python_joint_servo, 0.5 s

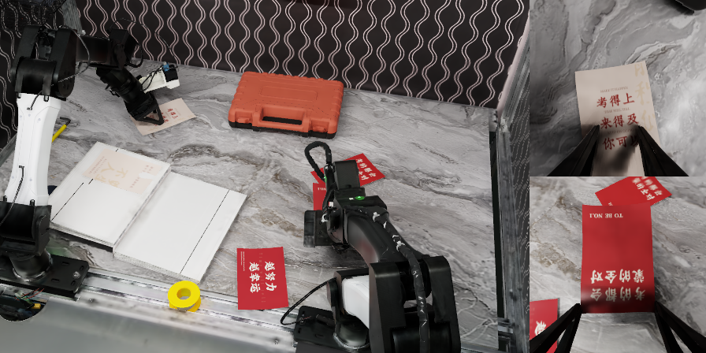R joints 21 41 16 -31 5 8, 194 -247 54, 54 11 -83, 19 -98 -1, 91. L joints 2 135 100 -37 24 54, 512 255 16, 29 -40 -87, -82 -57 -1, 50. Camera -569 -286 938, 70 17 -70, 23 -97 0
right.servo_j([0.370, 0.716, 0.276, -0.544, 0.090, 0.147])
right.gripper.move(0.091)
left.servo_j([0.040, 2.353, 1.744, -0.654, 0.426, 0.935])
left.gripper.move(0.050)

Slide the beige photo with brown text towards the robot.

right.servo_j([0.741, 0.872, 0.400, -0.579, 0.094, 0.156])
right.gripper.move(0.088)
left.servo_j([-0.045, 2.203, 1.479, -0.496, 0.367, 0.768])
left.gripper.move(0.052)
